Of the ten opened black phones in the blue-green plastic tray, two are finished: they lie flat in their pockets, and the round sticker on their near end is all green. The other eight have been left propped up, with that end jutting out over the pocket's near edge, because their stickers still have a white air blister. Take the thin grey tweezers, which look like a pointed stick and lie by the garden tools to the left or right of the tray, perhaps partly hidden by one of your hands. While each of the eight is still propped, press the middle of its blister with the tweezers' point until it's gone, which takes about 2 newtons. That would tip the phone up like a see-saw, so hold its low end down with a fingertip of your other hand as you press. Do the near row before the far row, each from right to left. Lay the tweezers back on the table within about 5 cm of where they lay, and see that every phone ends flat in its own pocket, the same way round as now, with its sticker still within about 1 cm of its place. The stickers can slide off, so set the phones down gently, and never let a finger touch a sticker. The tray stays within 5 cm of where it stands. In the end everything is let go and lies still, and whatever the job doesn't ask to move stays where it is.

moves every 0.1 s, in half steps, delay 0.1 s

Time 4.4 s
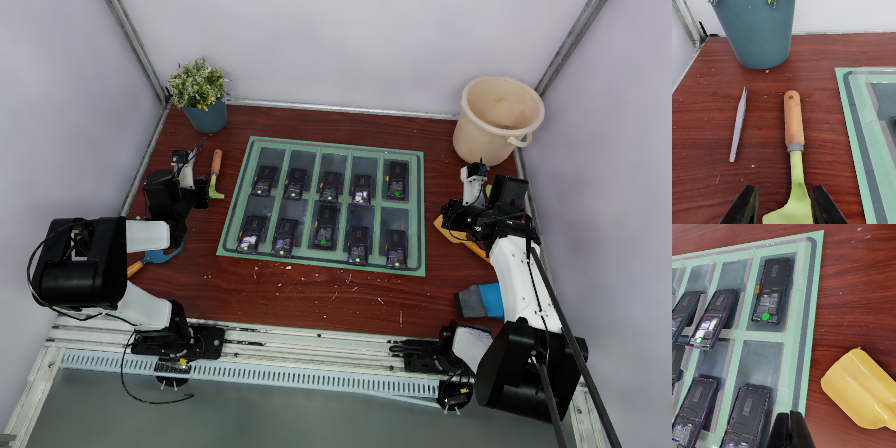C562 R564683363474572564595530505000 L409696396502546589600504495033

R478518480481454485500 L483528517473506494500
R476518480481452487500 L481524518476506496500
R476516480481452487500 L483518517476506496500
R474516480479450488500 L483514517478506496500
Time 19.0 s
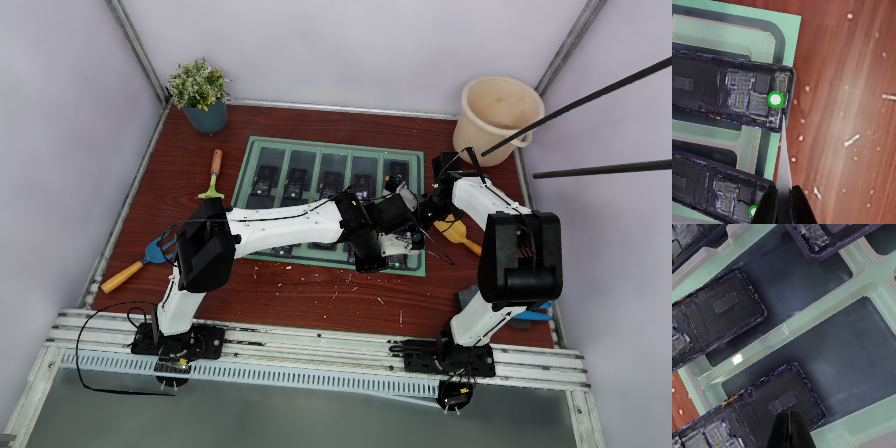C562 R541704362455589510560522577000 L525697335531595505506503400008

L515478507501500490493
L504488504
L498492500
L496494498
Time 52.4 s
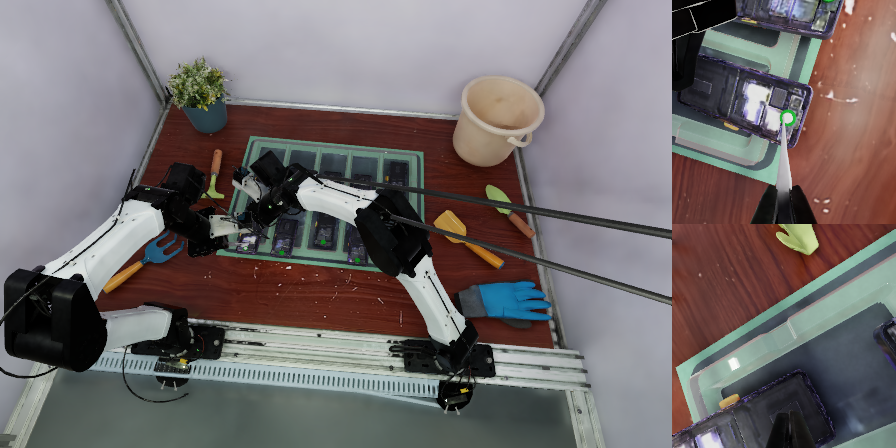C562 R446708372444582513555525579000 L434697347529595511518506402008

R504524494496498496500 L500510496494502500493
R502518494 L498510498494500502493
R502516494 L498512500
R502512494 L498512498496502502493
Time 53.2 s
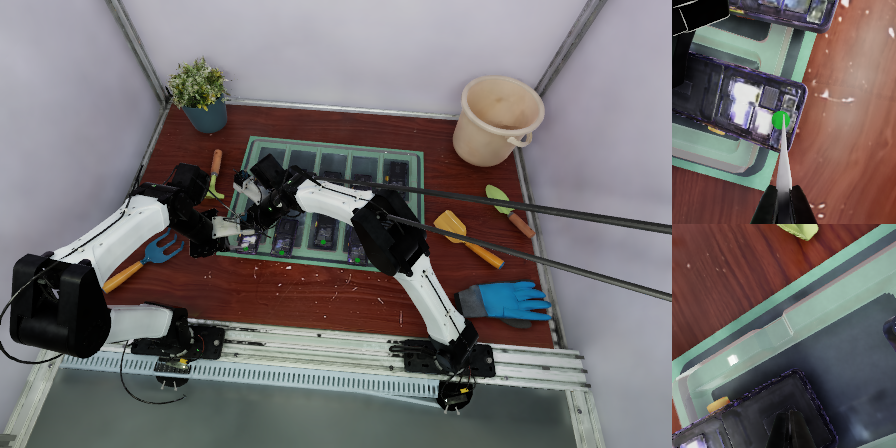C562 R446711371445583512555526579000 L434700346528596506518501402008

R506512494 L496512496494500504493
R506512494 L496488500508500501493
R505512492 L496466506522500498493
R506510494 L497460508524500498493
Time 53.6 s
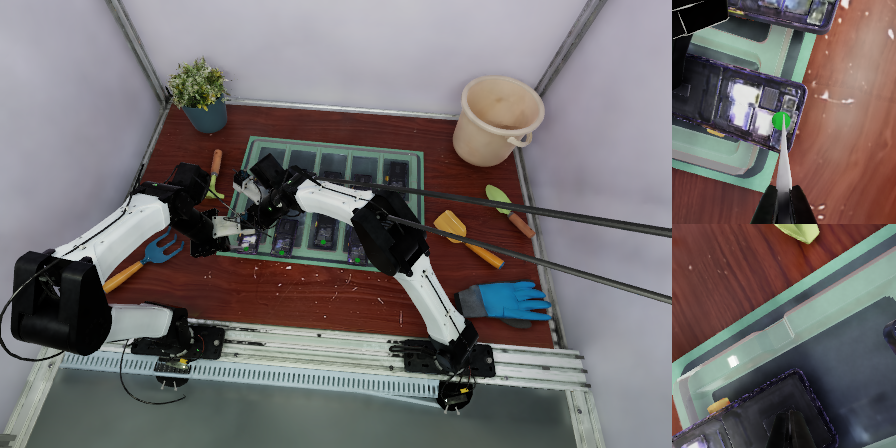C562 R446711372445582512555526580000 L434700346529596506518501402008

R506506494 L496464506522500498493
R502478496500500502500 L496484502512500501493
R500452500504500506500 L494494500506500502493
R500448500505500508500 L494502500502500504493
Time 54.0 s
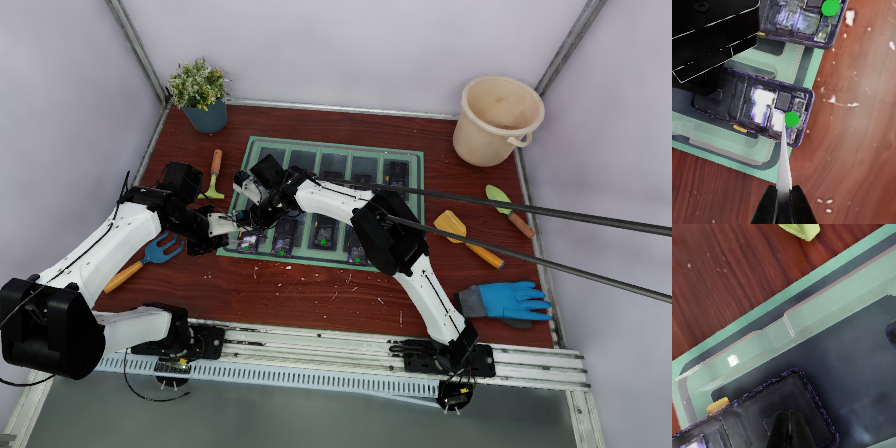C562 R446711371445582512555526580000 L434695347531594516518510402008

R500444500505500508500 L494504498
R498444500505500508500 L496506498500500504493
R498444500505500508500 L494506498
R498446502507502508500 L494506498
R498446502507502508500 L494508498
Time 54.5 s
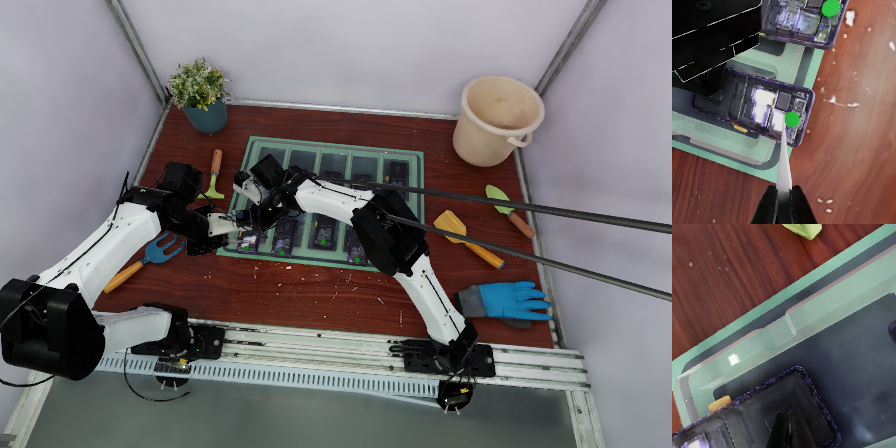C562 R446711371445583511555526580000 L434694347531594516518510402008

R498446502507502508500 L494508498
R498446502507502508500 L494506500
R496450506507502508500 L496502504
R494462506505502508500 L498500504
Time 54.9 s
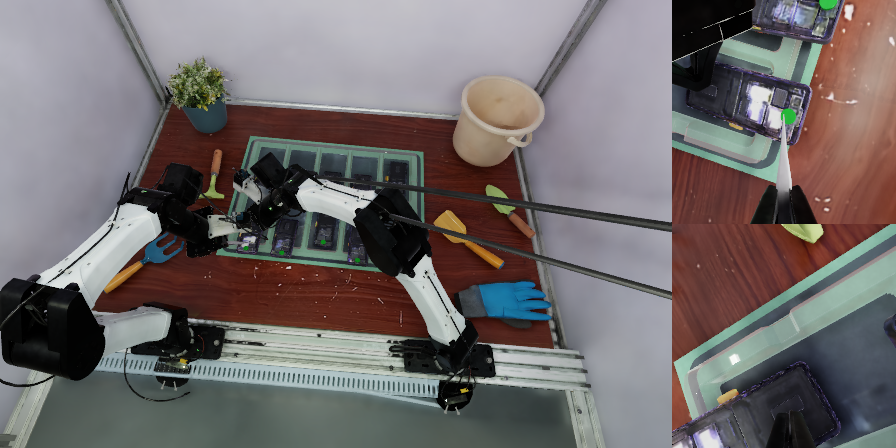C562 R447707371444582512554526580000 L434696347530594515518510402008

R496484504 L500498504
R498500504
R498504504
R498504504
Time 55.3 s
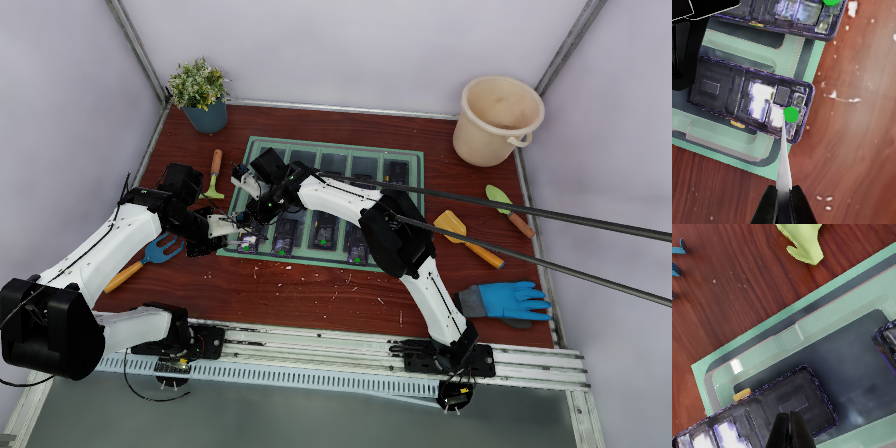C562 R446704371442580513554526580000 L433696347529594516519510402008

R498504504
R498504504
R498504502
R498504502
R500506502
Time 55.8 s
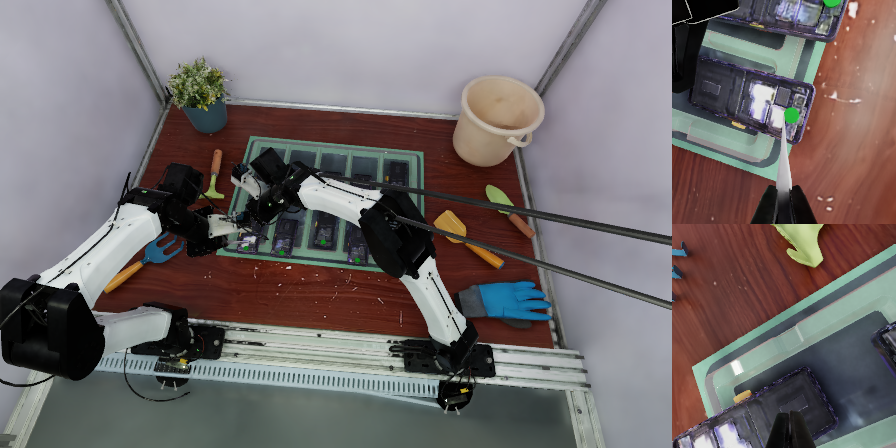C562 R446703371442580513554526580000 L434696347529594516518511402008

R500506502
R500506502
R511500491495500492500 L497490484490500501493
R521494482489500487500 L491480467482500503493
R525454488491498491500 L490454479488500505493
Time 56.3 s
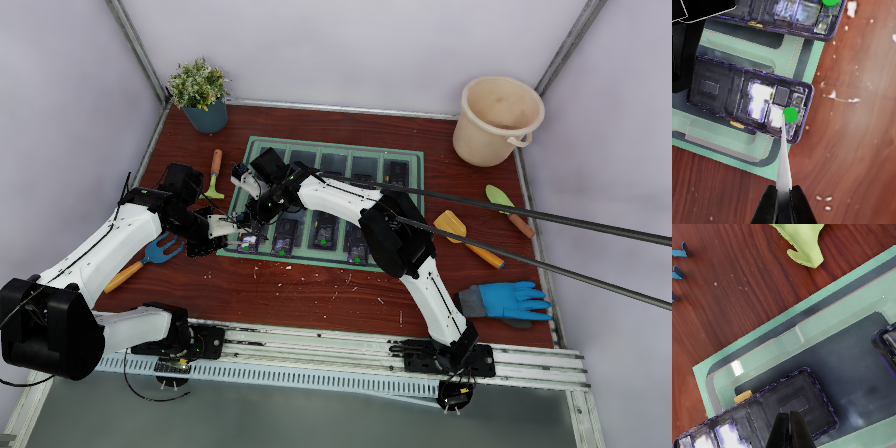C562 R446704371442581513554526580000 L433695346529595514518509402008

R522412496496498498500 L490432497498500506493
R551402516502500504500 L524418546518500503493
R583400530506502506500 L557418584530500502493
R614420549508506501500 L598436599532500498493
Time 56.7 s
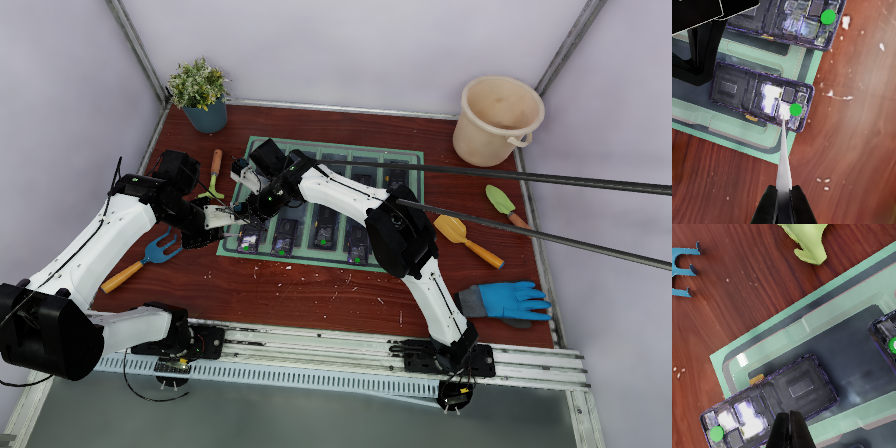C562 R449696371443581510554528579000 L435685349528594517517513402008

R627450556508506497500 L619456607530496494493
R628484548503504490500 L623476591519494492493
R627504536497502486500 L621484579513492493493
R625508532495502484500 L616488567510492495493
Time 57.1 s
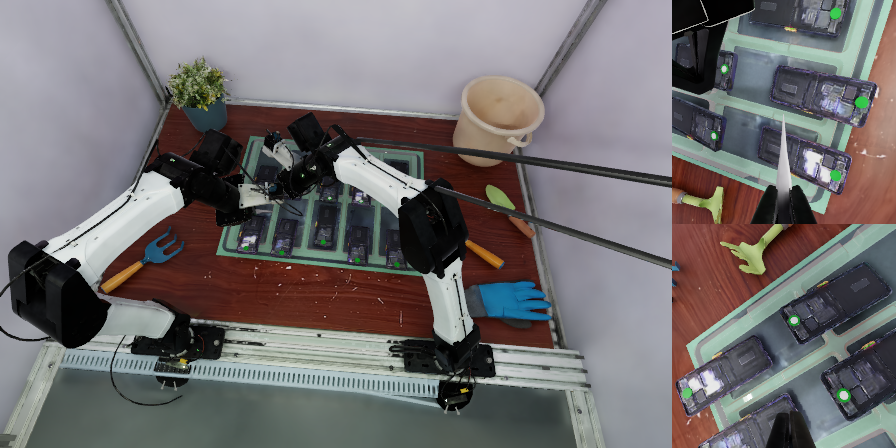C562 R468688382444581517560525576000 L454680361530592525512523403008

R627504530495502486500 L613492559506494496493
R625502532497500486500 L609496556504496498493
R623500534497500486500 L607498554502496500493
R620500541497500488500 L602500550502498502493
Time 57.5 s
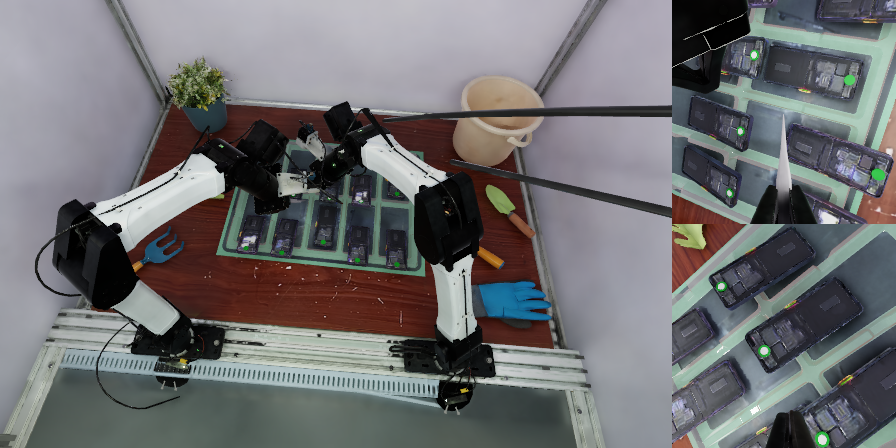C562 R488691390450585518565523572000 L473680368531592525511523403008

R616498549499500488500 L598502546500500502493
R607504558501500490500 L587504541
R601522560501500490500 L581506540500500504493
R585536558503498492500 L577506540502500502493
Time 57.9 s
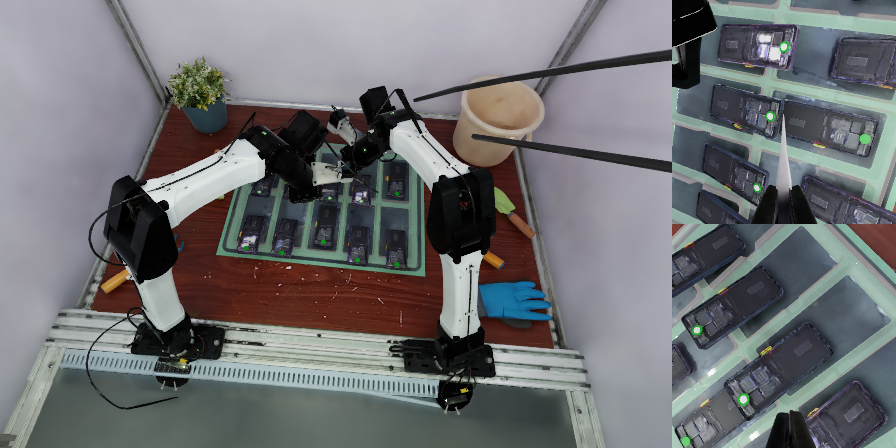C562 R507688401454586523569518570000 L491680375532591526509524403008

R573532560510498493500 L576508542504500500493
R547542540508496495500 L576510546508500495493
R528554526508496497500 L578512550511500491493
R512558505500494498500 L557536536508500493493
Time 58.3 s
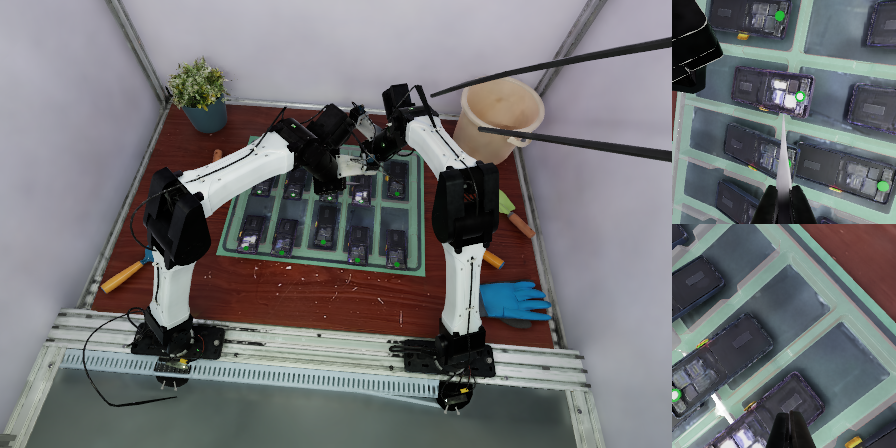C562 R518693410457586528571514569000 L504681381534590527508526404008

R507562489494496496500 L538554523504500496493
R505548488492496497500 L515556513500498500493
R505540486492496499500 L502554504498498504493
R505536486490496497500 L498546502496500504493
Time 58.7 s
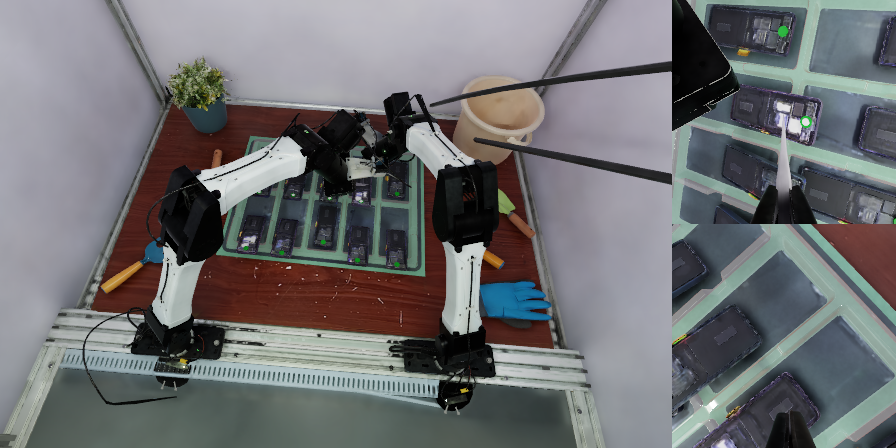C562 R519699410458586527571513569000 L509687383536589528508527404008

R505536482490498497500 L498542500496500504493
R505532482490498497500 L496536500496500504493
R507530483490498497500 L494536498496500506493
R505524488492498499500 L496530500496500504493
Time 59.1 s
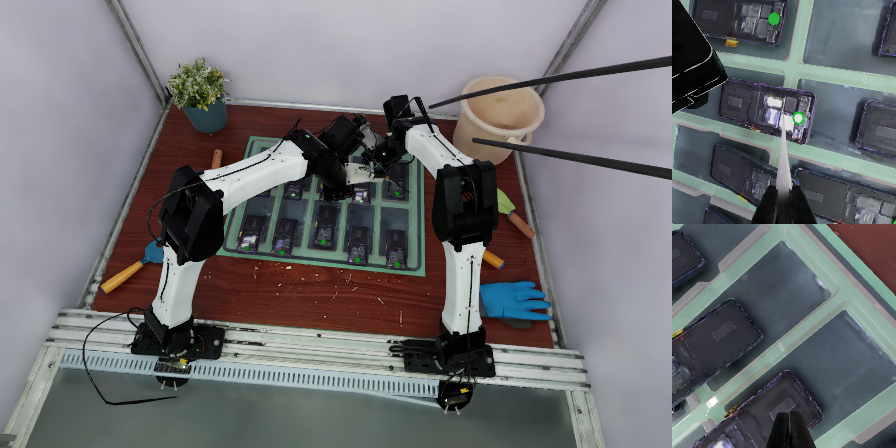C562 R520701409458587526571514569000 L508690382534590526508525404008

R505522488492498499500 L498524502
R505522488492498499500 L500522504
R505522488492498499500 L500522504
R503522488492498499500 L500522504
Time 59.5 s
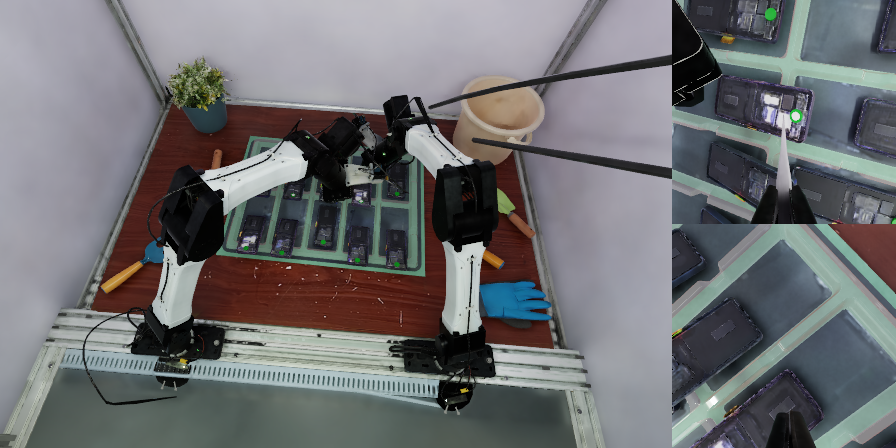C562 R520701409458587525571514569000 L507691382533591526508525403008

R503518488492498499500 L500522504
R501510490494498498500 L500520504
R502502494 L500512504
L500504502
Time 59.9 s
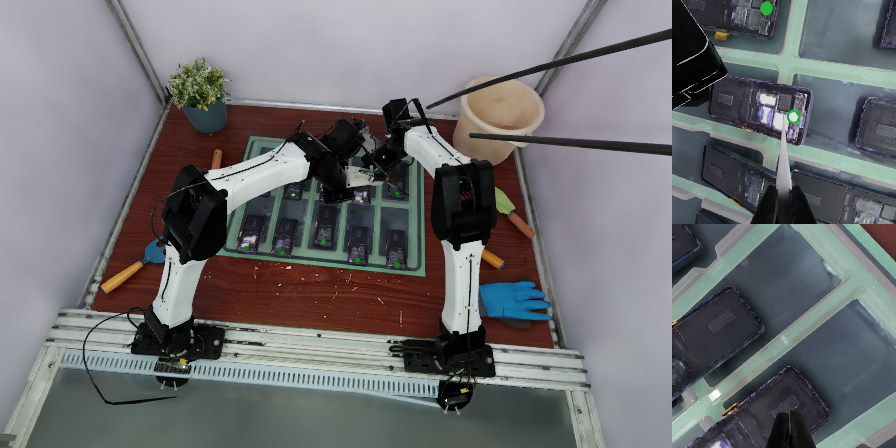C562 R520704407458588522570516570000 L507693382532591525507524403008

R500496502
R498496502
R498496504
R500496504
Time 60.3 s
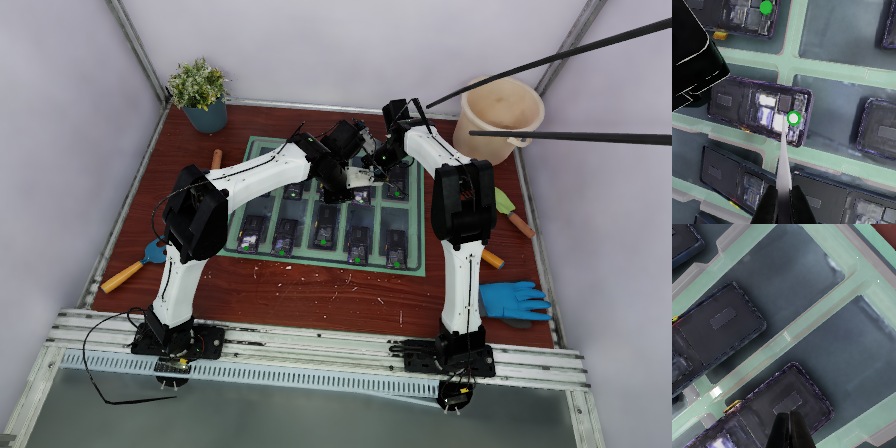C562 R520704406458589521570516570000 L508694382532591525507524403008

R500496504
R500496504
R500496504
R498496504
R500506502500500498500 L496504498500500502493
R502516500 L496512496498500504493
R504524500496500496500 L496518498496500504493
R504532498494500496500 L496522500496500504493
R504534498494500496500 L496526498496500506493
R504528498 L498526498496500506493
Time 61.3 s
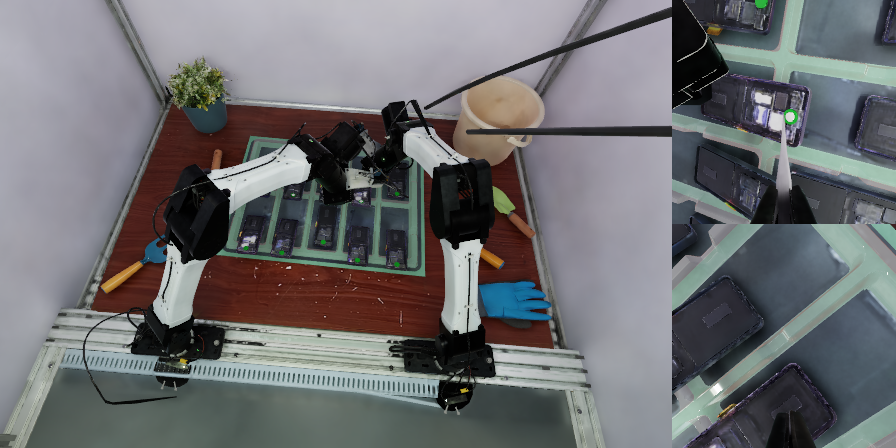C562 R520708406459589519570518569000 L507696381531592524507523403008

R504518500498502498500 L498522498496500504493
R504514500 L498520500
R504514500498500498500 L500516500
R504516498 L502516500
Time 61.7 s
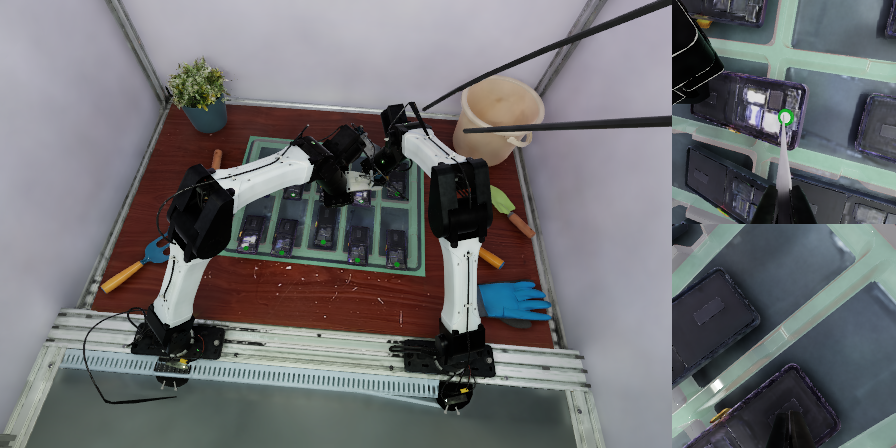C562 R520710406459590517570518569000 L507698381530593523507522403008

R504514498 L500520500496500504493
R502510500 L498524498496500504493
R502508500 L496526498496500506493
R504508500 L498522498496500504493
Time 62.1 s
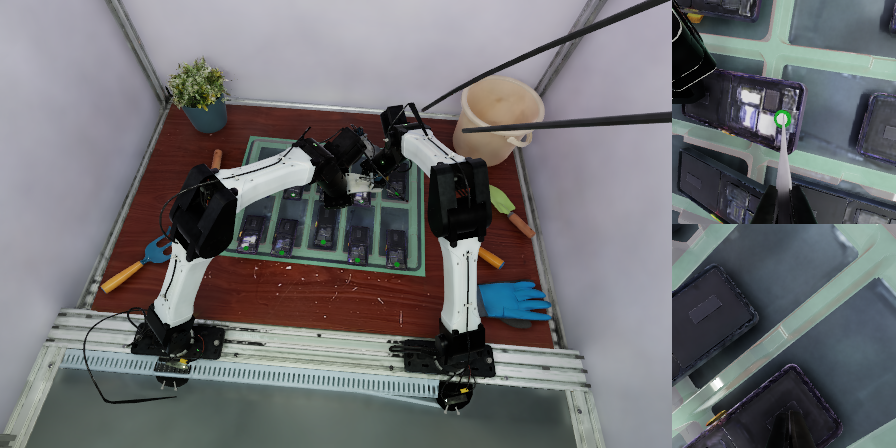C562 R520711406459590517570519569000 L507700381529593522506521402008

R504506500 L498518498
R502508500 L498518498
R502508500 L500476502504500498493
R502508500 L500434504509500491493
R502506500 L500428504511500489493
R502506500 L500420504511500487493
R502474504506502500500 L498430502509500489493
R501444508512502501500 L496448498506500494493
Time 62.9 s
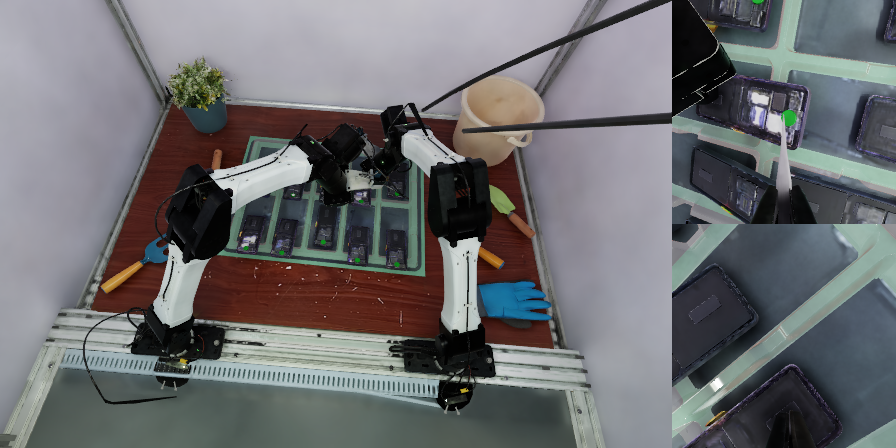C562 R520711406459590517570519569000 L507696381532592524507523403008

R501434508516502501500 L497462492502500498493
R501422510518502503500 L497466488498502498493
R500422506516502503500 L487460485494502496493
R500430500512500501500 L481452485489504493493
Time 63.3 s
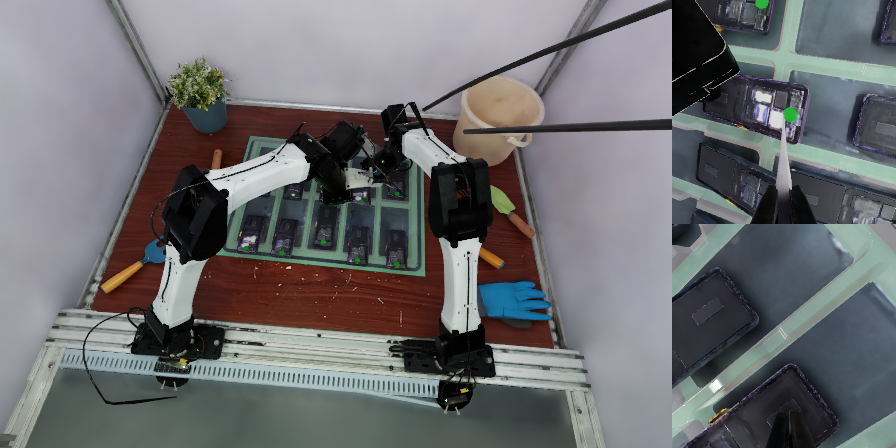C562 R520709406459589519570517569000 L507694381531592524507523403008

R496432500510500503500 L467444487487506489493
R492430503511498507500 L449434492489506487493
R464416521517496517500 L434434501491504487493
R433402537524494528500 L424444502491504491493
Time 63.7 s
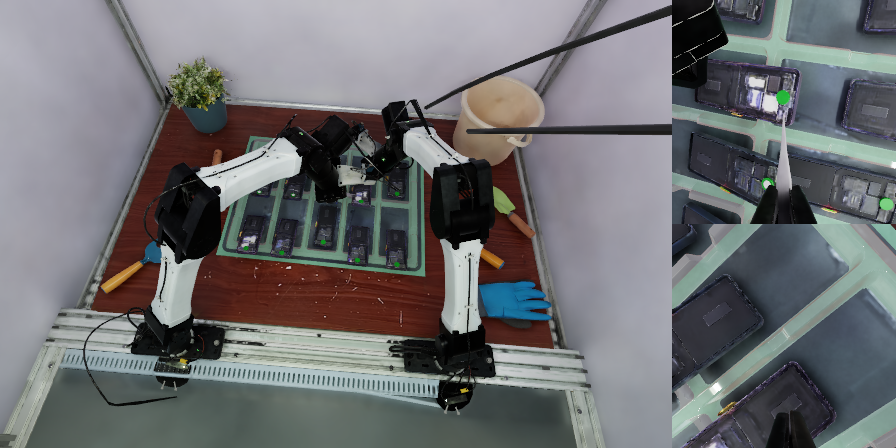C562 R520706406459589520570517570000 L502691380534592517507516402008

R403406544525494536500 L432464507494504494493
R379426540521494540500 L441480511498504496493
R379456523513496535500 L457494511500504498493
R393480514504498528500 L469498514504504500493
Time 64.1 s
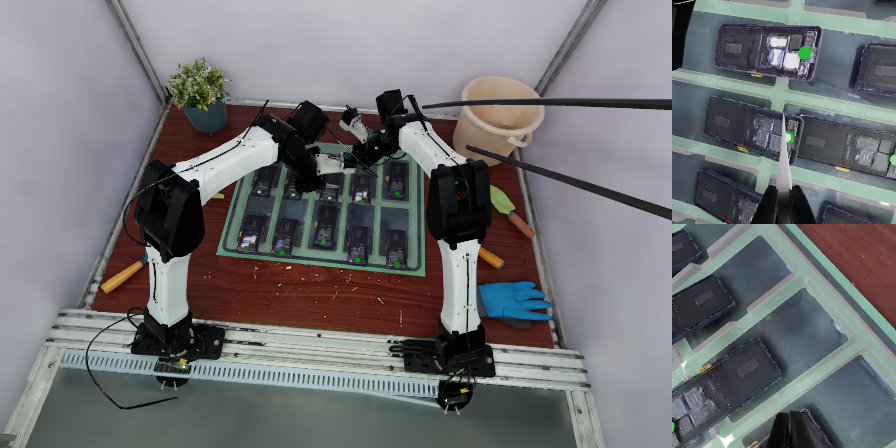C562 R509697413447580527566518573000 L491689384535592515508513401008

R432506501497504516500 L485504513506504500493
R460516497495506510500 L495516510504504500493
R481518491492506505500 L496522504500502502493
R491526487492506501500 L496524502
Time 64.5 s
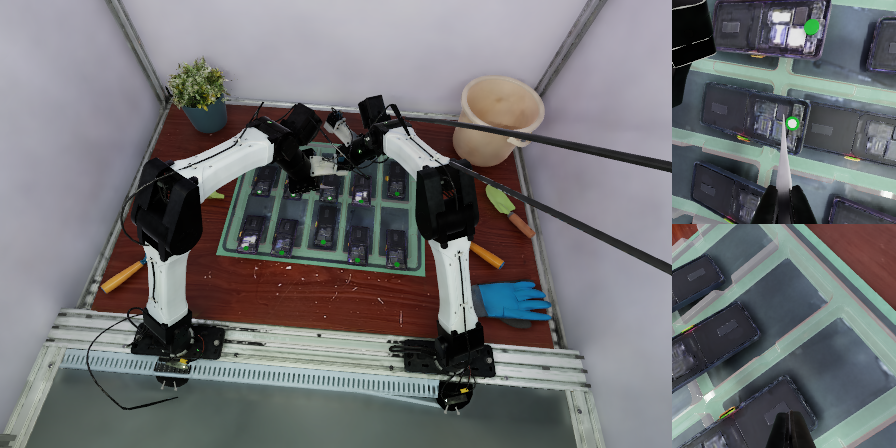C562 R499701413442578526565524572000 L488692385534593515507513401008

R493526485492504501500 L494524500496500502493
R493520485494502500500 L492526499494500504493
R491510489496502500500 L492518499496500504493
R491504489496500500500 L492514497
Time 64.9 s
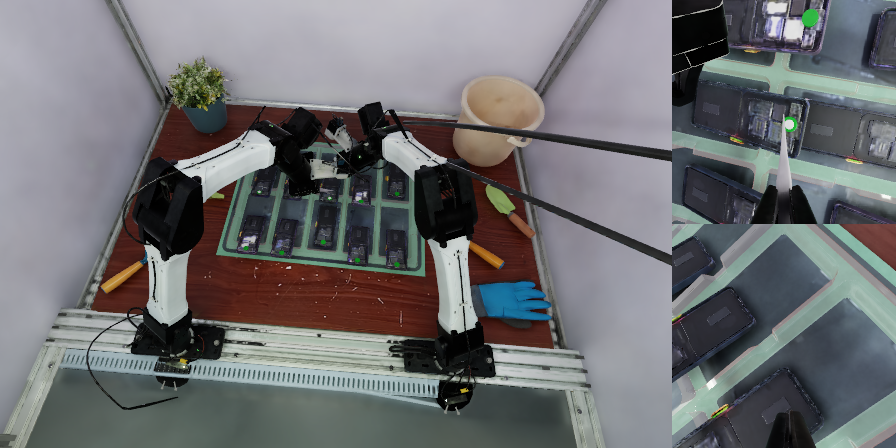C562 R500706411443579523566527570000 L487695385533593514507512401008

R491500491 L492508497
R491498491 L494506498
R491496491 L496500502
R491494491 L496498502
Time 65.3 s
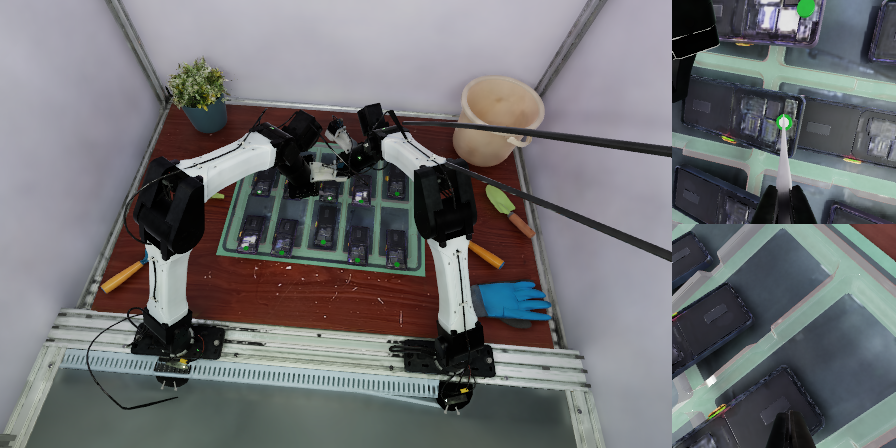C562 R500707410443579522566528570000 L487697384533594513507511401008

R489494491 L496498502
R491494491 L496498502
R491494493 L496498500
R493494492 L496498500
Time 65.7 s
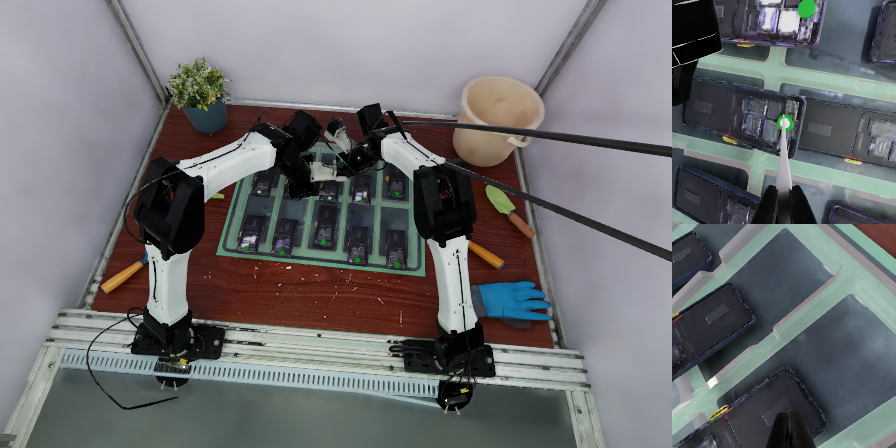C562 R499707410443579522566528570000 L487697384533594513507511401008

R498494496 L496498500
R500494498
R500490500
R500490502
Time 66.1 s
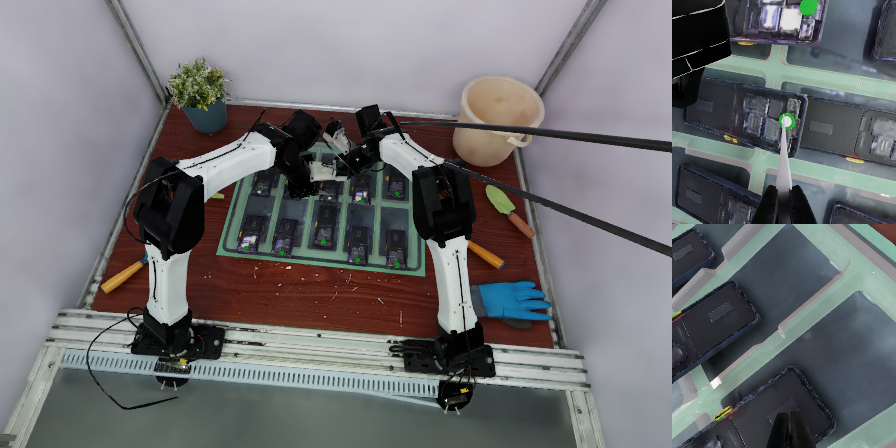C562 R499708409443580521566529569000 L487697385532594513507512401008

R500490502
R500490502
R500490502
R500490502
R500490502
R500502500500500500500 L496502500498500502493
R500512496498500500500 L492506501500498504493
R500516496 L494508500500498504493
R500520496496500500500 L496510500
R498518500 L498512500498500504493
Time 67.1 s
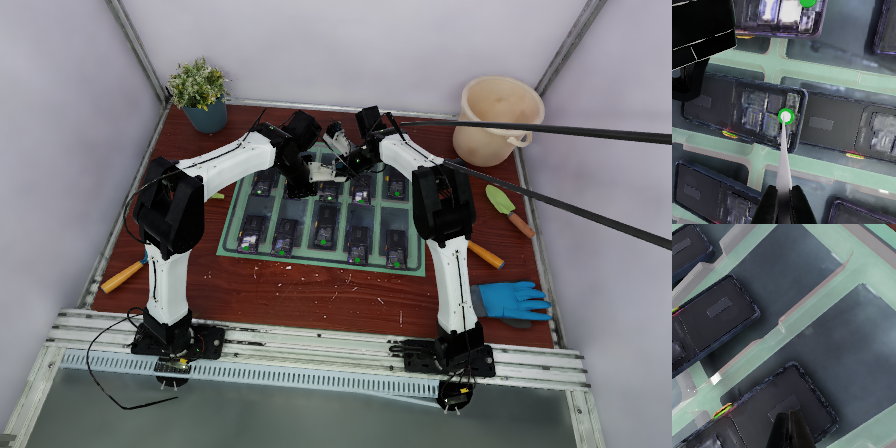C562 R499709408444580520566529569000 L486698384531594513507512401008

R498520502496500500500 L498514500
R498520500 L502514500
R498522502 L506516502496500500493
R498522502 L504522500
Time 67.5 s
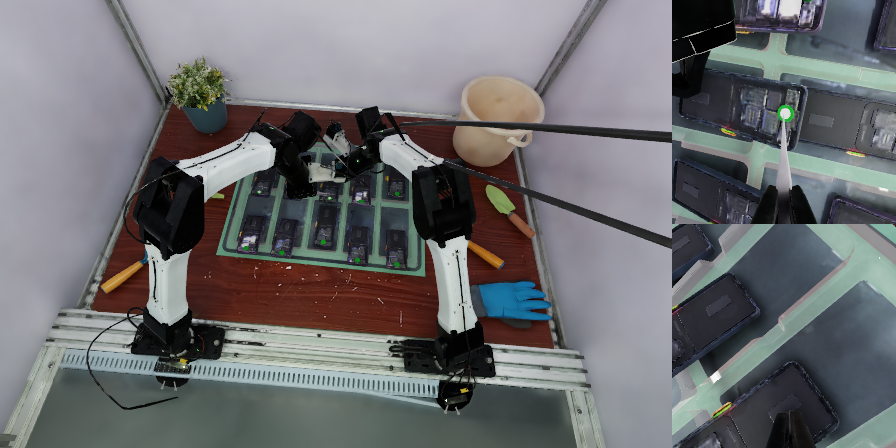C562 R499709408444580520566529569000 L485698384530595513507512401008

R498522500 L504526500494500502493
R498522502 L504528498494500502493
R498522502 L504530498494500502493
R498520502 L504522500
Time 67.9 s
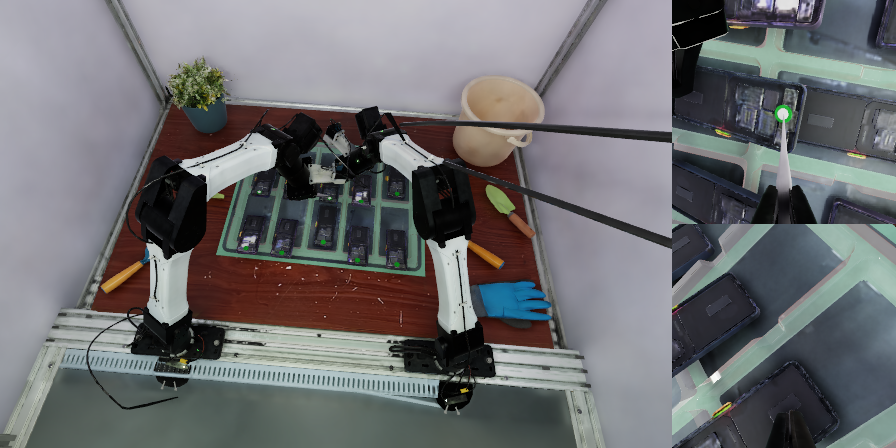C562 R499709408444580520566530569000 L485700384529595512507510401008

R498516502 L504518500
R498508502 L506478504504500494493
R498506500 L508440505511500489493
R500506500 L508432505513500487493
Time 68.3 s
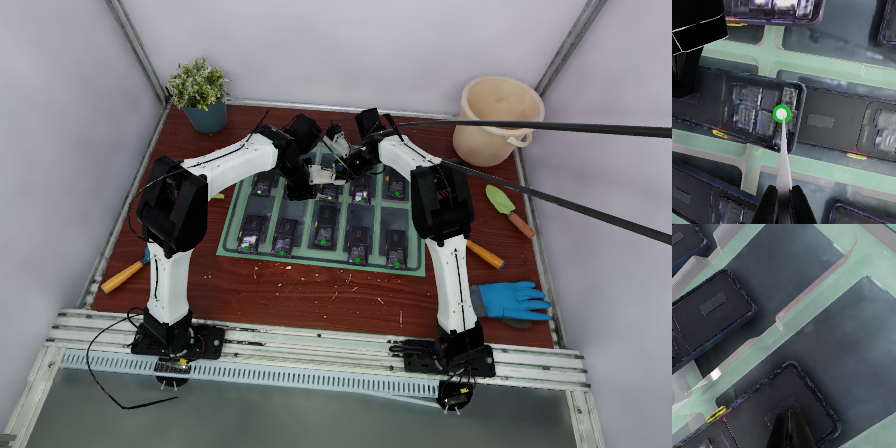C562 R499710408443580519566531569000 L485700384529595512507510401008

R500504500 L508426505515500487493
R500472504506500502500 L506442502511500489493
R499440508512500503500 L502464498506500494493
R499428508514500503500 L502478496500500496493
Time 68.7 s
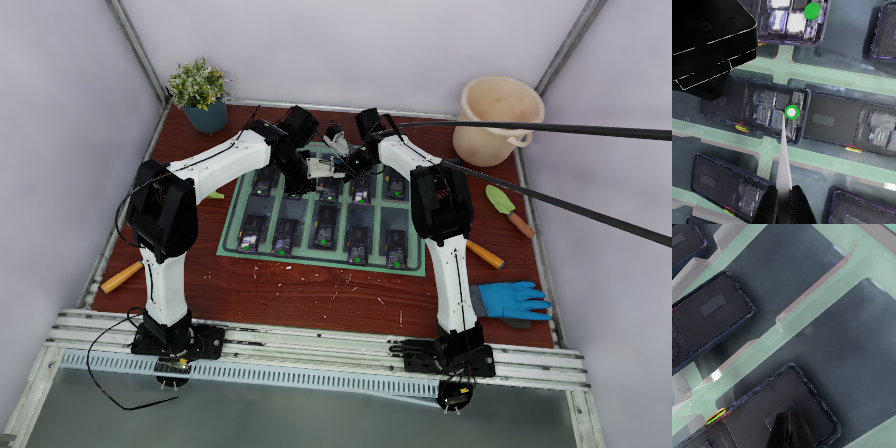C562 R499711408443580519566531569000 L485692385532593517507515401008

R499418508516500505500 L504480494
R498418506514500503500 L494472494498502496493
R500422502512500503500 L486464497499502492493
R501418510516500503500 L468452502503504490493
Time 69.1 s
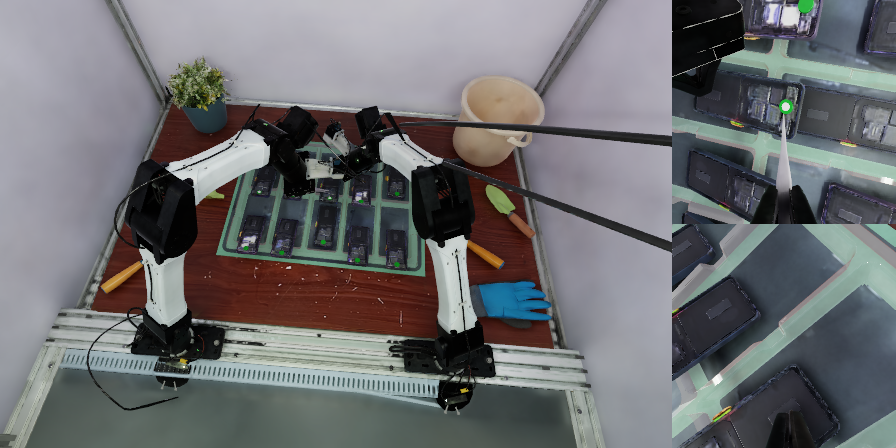C562 R499708409443580520566530569000 L484693384531594515507513401008

R502414520520502500500 L454444508507504487493
R477406542532506501500 L438452505507506489493
R455398560542510505500 L428470502504508494493
R422410556543512507500 L434488505504508496493
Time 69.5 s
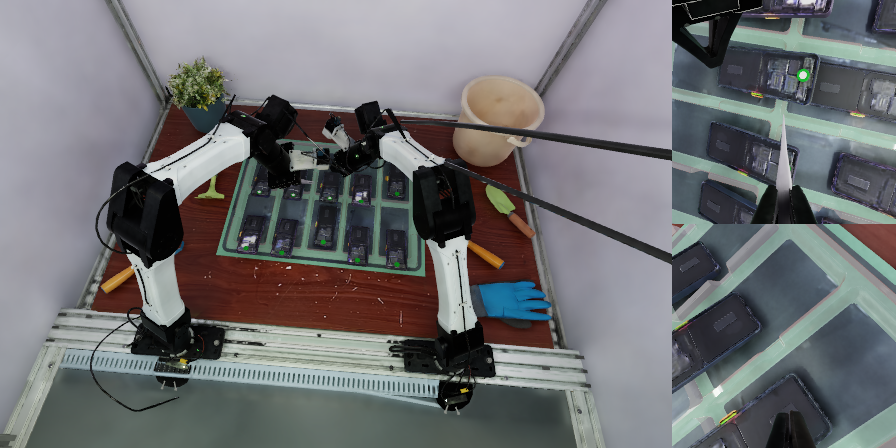C562 R497704411443578524566527570000 L474687386534592518509516402008

R398422550541512509500 L442496509506508498493
R396442534531510510500 L459504509506508498493
R405468521519510509500 L473504514510508497493
R434504507506508506500 L491516513508508495493
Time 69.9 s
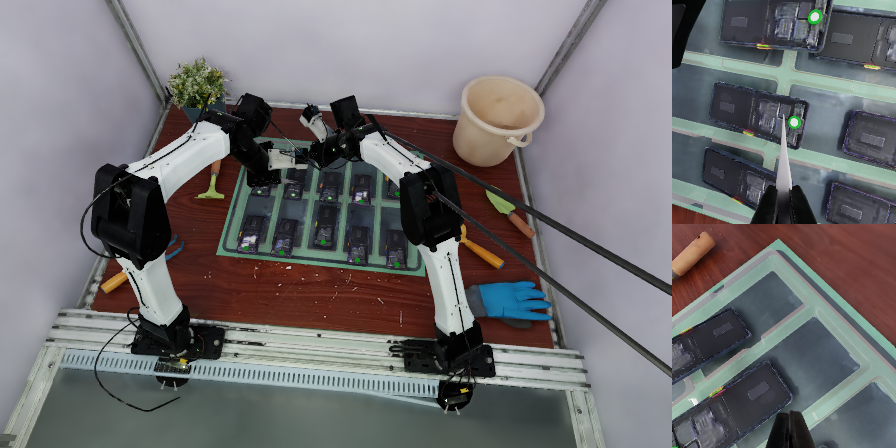C562 R481696415440571536566519573000 L463689388531593517508516402008

R458522497498506504500 L501526510504506496493
R482528495496506502500 L507526508500506496493
R496528494496504500500 L508528505498504496493
R502524494 L508530501496502498493
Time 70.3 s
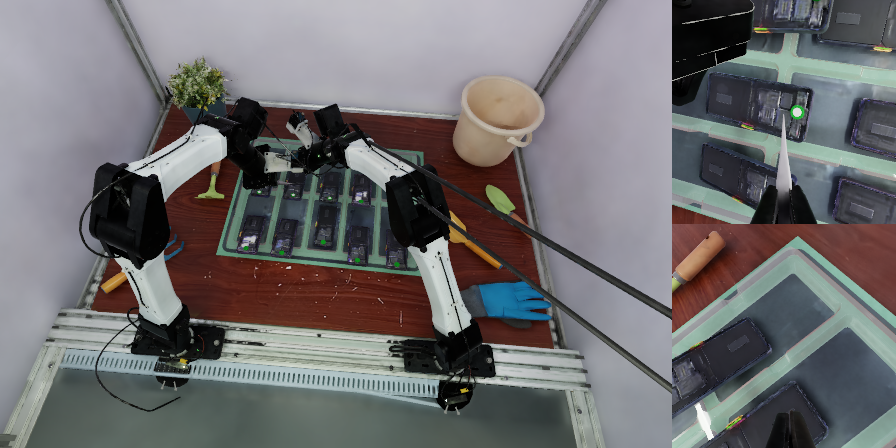C562 R473701414439571535566522572000 L461692388531593518506517402008

R505526492498502498500 L508534495494502498493
R503522492498502498500 L508528493494502498493
R504514494498502498500 L508522493494502498493
R502506496 L510516497
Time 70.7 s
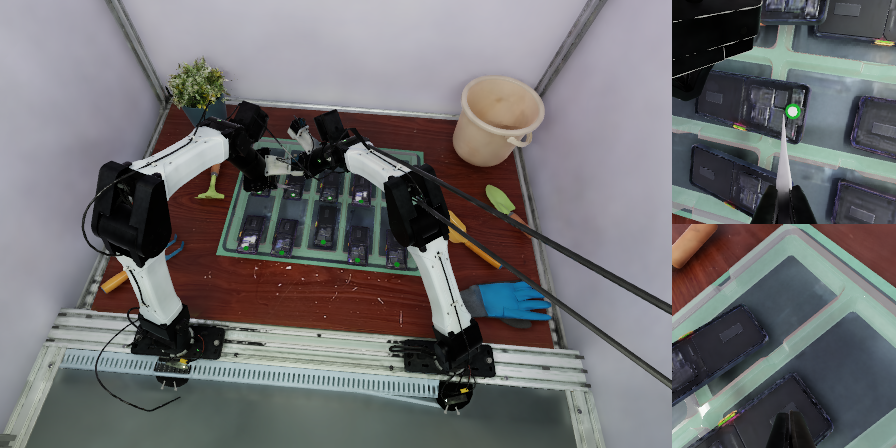C562 R474705412440573533567523570000 L460695388530594516505515401008

L510516497
L510514499
L510514497
L510514497
L510512499
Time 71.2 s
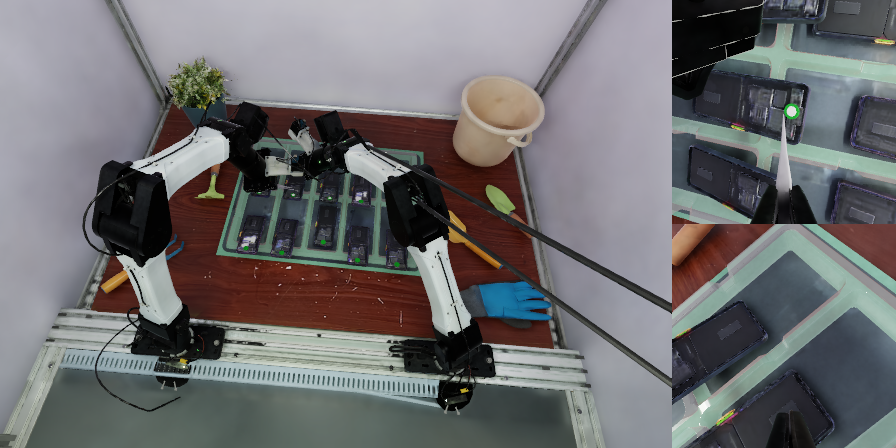C562 R474707412440573532567524570000 L460695388530594515505515401008

R498492502 L508512499
R498490504 L506506500
R500490504 L506500500
R502490504 L504498500
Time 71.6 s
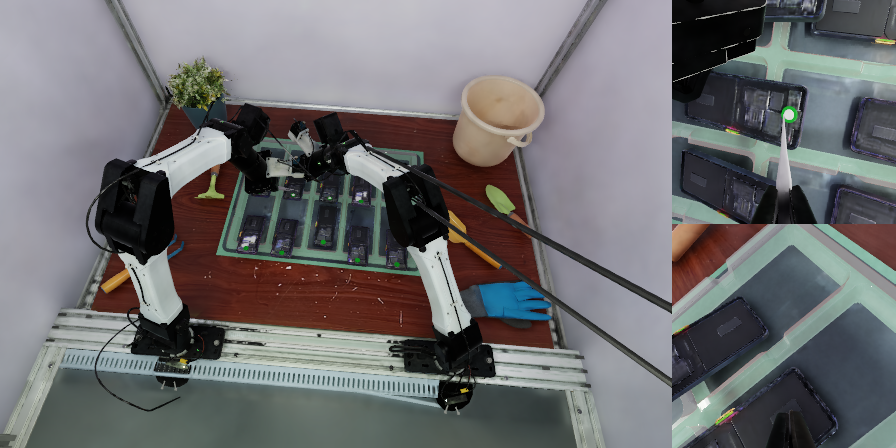C562 R474707411440574532567524570000 L461697388530594514505513401008

R502492504
R502492502
R500490502
R500492502
